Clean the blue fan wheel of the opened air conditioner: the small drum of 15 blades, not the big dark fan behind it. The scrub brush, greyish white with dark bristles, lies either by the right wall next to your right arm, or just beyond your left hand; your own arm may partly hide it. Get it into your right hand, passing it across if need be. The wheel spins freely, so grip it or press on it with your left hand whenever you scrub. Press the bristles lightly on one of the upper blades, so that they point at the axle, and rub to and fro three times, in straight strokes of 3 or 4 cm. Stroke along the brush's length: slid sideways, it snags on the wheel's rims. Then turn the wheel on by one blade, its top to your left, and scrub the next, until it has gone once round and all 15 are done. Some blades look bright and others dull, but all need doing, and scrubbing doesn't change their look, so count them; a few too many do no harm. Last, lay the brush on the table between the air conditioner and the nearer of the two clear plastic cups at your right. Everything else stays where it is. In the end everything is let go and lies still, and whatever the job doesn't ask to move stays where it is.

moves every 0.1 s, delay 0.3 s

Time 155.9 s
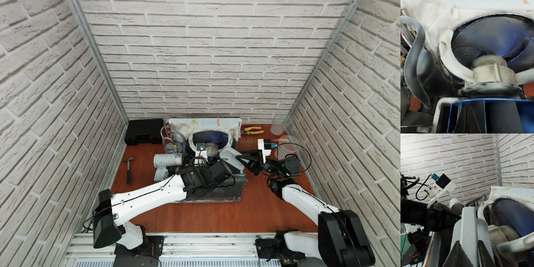C549 R539639343405485527524521595016 L501652345494550586600502506000

hold
L513494502503506500500
L527487504506512500500
L534490501503517500500
L538498495498520500500
L529511490492518501500
L521519487488515501500
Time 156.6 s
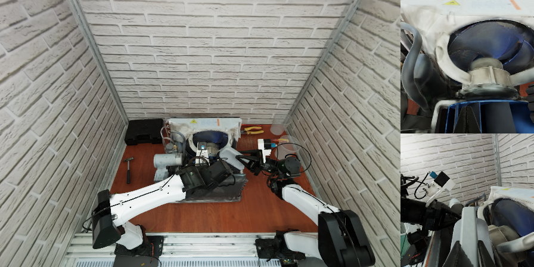C549 R539639344405485527524521595016 L505649346499548588600501500000

L515516490490511500500
L510512493493508501500
L502510495495502501500
L495510497496498501500
L488513496495495501500
